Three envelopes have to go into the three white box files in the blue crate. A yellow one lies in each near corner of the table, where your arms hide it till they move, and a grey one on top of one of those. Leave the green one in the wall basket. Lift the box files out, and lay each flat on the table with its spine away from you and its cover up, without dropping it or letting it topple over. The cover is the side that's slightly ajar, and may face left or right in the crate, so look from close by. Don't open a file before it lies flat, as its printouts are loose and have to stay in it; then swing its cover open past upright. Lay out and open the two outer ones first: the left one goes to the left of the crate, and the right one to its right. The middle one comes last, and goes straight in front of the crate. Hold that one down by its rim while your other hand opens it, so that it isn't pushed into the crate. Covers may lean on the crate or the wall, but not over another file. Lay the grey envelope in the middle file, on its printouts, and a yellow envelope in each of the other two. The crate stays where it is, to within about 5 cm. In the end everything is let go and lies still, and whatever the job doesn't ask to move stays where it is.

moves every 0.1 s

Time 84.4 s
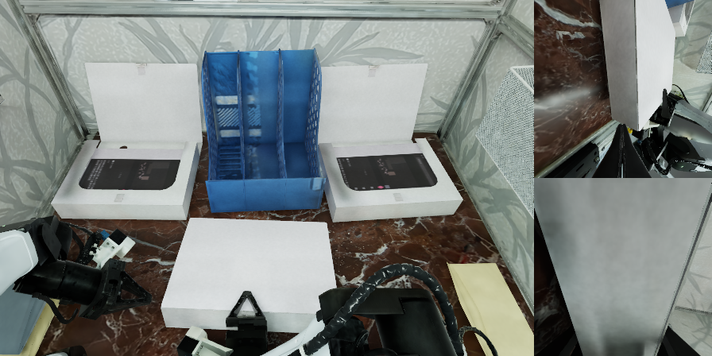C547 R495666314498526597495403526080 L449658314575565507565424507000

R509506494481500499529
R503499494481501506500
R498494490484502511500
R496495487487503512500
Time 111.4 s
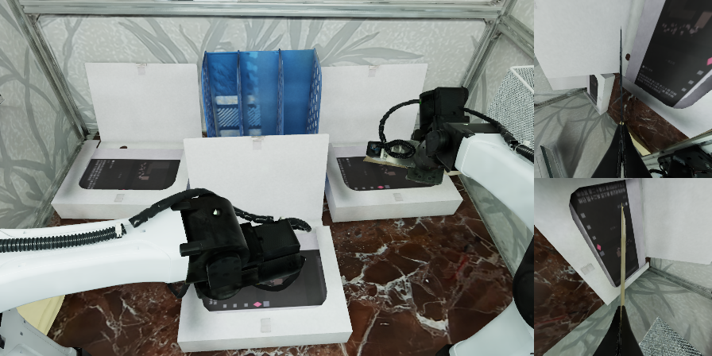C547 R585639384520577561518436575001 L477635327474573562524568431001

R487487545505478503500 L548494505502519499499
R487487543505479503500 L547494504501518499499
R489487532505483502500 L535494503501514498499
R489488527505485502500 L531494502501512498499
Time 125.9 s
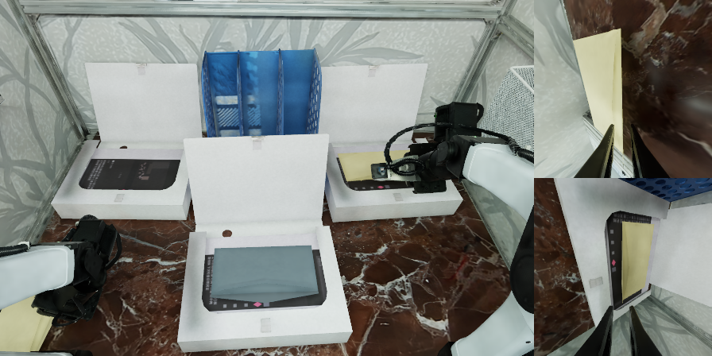C547 R583649384495580560494440580022 L396678316437578500578563498021

hold
hold
L500500500500500500479
L500500500500500500479
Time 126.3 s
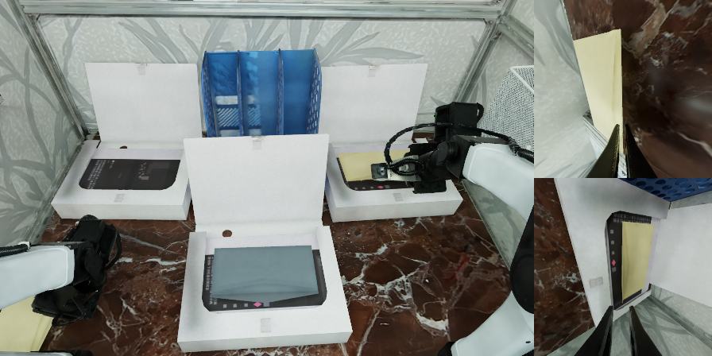C547 R583649384495580560494440580022 L396677316437578500578563498004

L500500500500500500493
hold
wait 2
L505478500500501501500
L509456500500502503500
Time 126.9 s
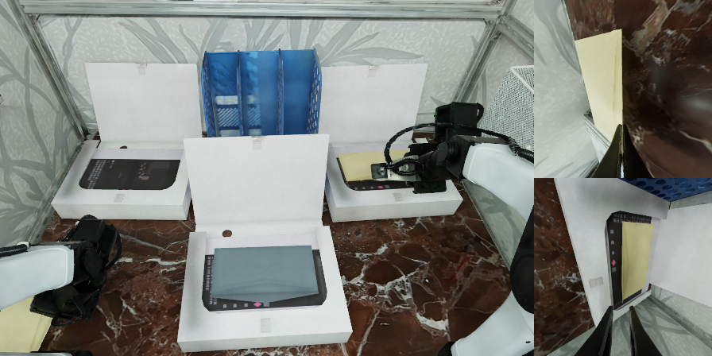C547 R583649384495580560494440580022 L396675316437577501577563497001

L513435500500503504500
L513426498500502505500
L511427489497501507500
L510429484494501508500
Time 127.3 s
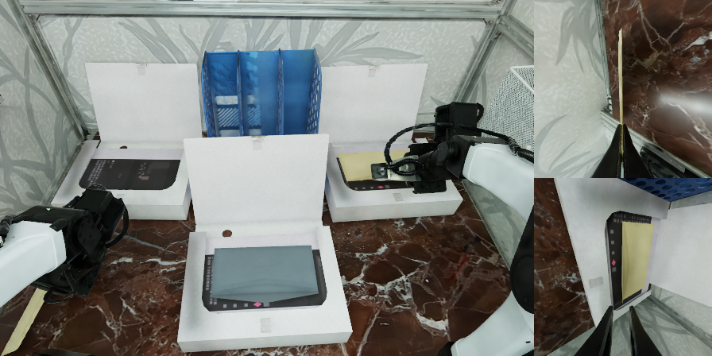C547 R583649384495580560494440580022 L402654320435576509576565496001

L509433494494506508500
L508435505496510508500
L504451518497515508500
L503466527496520508500
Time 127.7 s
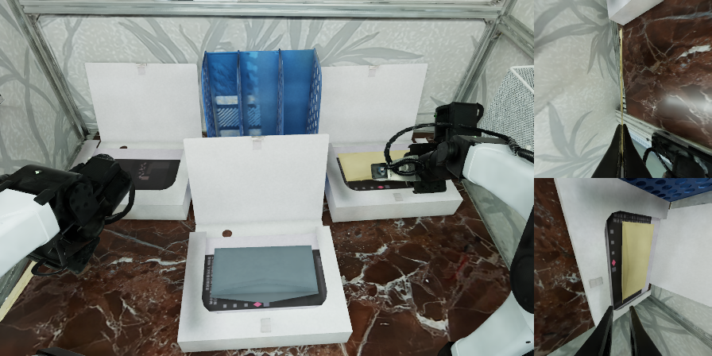C547 R583649384495580560494440580022 L406636325433572517571569488001

L500482521495517506499
L502488531497519505499
L503490541500522504499
L502490537502518503499
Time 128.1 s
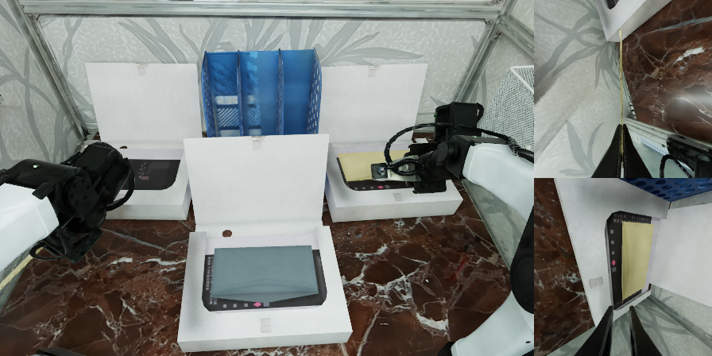C547 R583649384495580560494440580022 L406635332434571525565570471001

L503490543503519502500
L505492547503522501500
L506494541503518500499
L508494545504521499500
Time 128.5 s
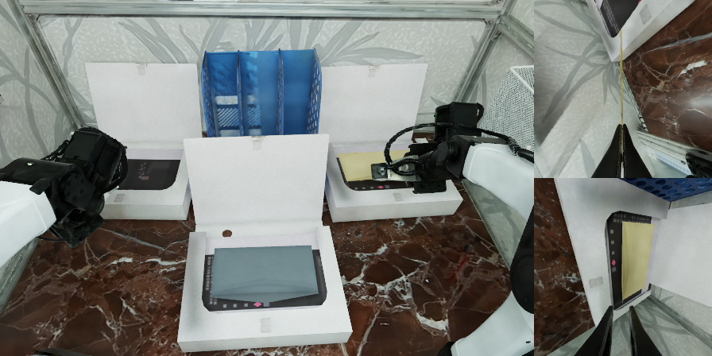C547 R583649384495580560494440580022 L406634342438570536557572460001

L509495549503523499499
L508496542503519499500
L509496546503521499499
L511495550503524498499
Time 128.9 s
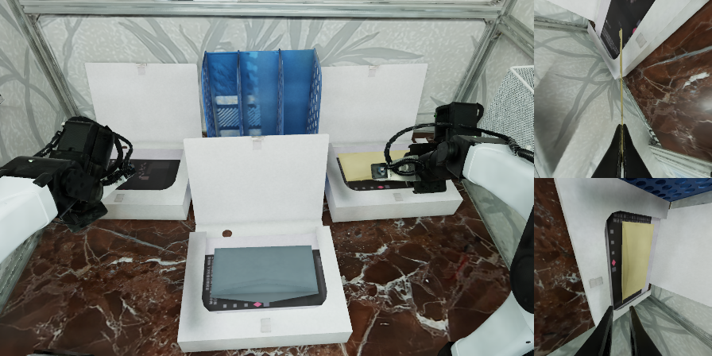C547 R583649384495580560494440580022 L407635352445570544549571449001

L509493544504520498499
L511491549504522497499
L513487554505524497499
L511486549506521497499
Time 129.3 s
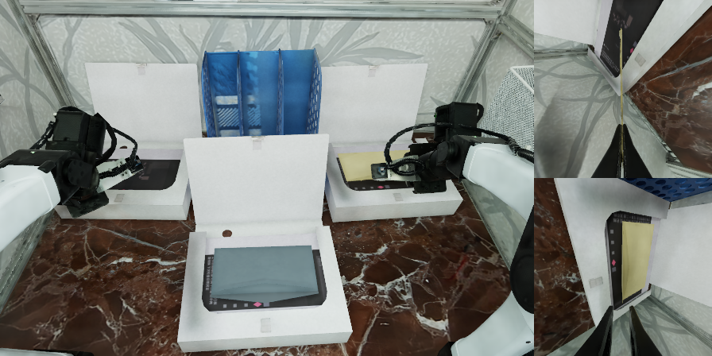C547 R583649384495580560494440580022 L408637363454573551540568439001

L512487551506522497499
L513487552505524497499
L511486548506521497499
L512486550506522496499
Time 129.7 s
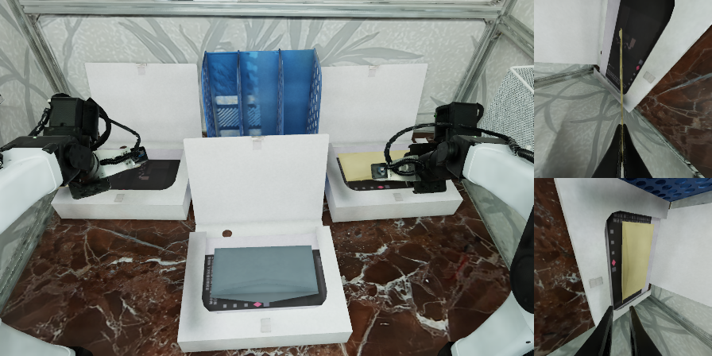C547 R583649384495580560494440580022 L408638374465575557530566431001

L513487552505524496499
L512486547505521496499
L512487548505522497499
L513488544505522497499
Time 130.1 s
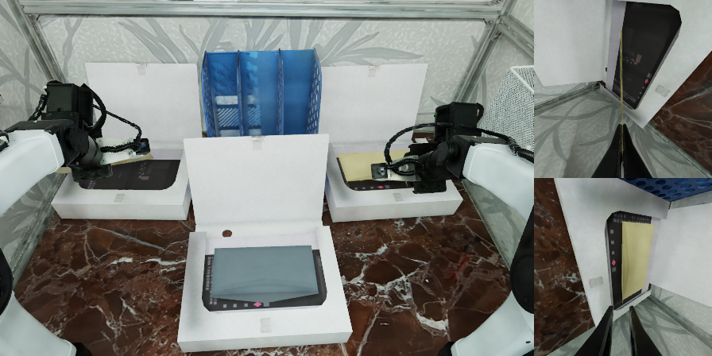C547 R583649384495580560494440580022 L410638386478576561519565426001

L513487544505521497499
L511489533505516497499
L511489528504515497499
L511488525504514497499
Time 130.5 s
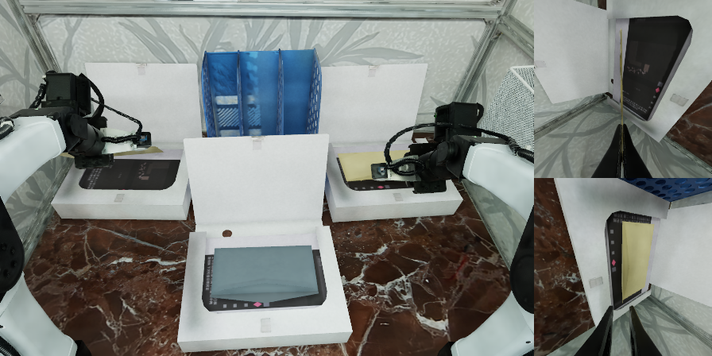C547 R583649384495580560494440580022 L411638394487576563510565424001

L509488526504513497499
L509492522503511497499
L509494518502510497499
L509494516502509497499
